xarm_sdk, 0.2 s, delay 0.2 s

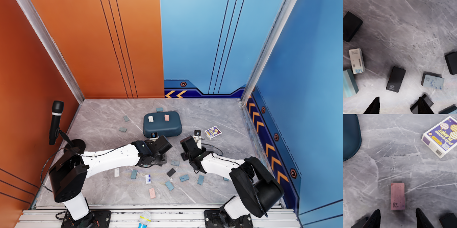R 321 -188 57, 69 -11 -71, -15 -99 0, 43. L 260 -1 77, 41 -15 -90, 1 -99 17, 46. Camera -126 -65 872, 65 0 -76, 0 -100 -1
right.set_servo_cartesian([321.1, -188.0, 56.7, 179.8, -44.5, -8.7])
right.set_gripper_position(394)
left.set_servo_cartesian([260.0, -1.1, 77.5, 169.5, -23.5, 4.6])
left.set_gripper_position(416)

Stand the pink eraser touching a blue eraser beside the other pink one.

right.set_servo_cartesian([321.3, -187.9, 57.0, 179.8, -44.5, -8.8])
left.set_servo_cartesian([184.7, 23.0, 65.2, 174.6, -7.2, 7.6])
left.set_gripper_position(412)
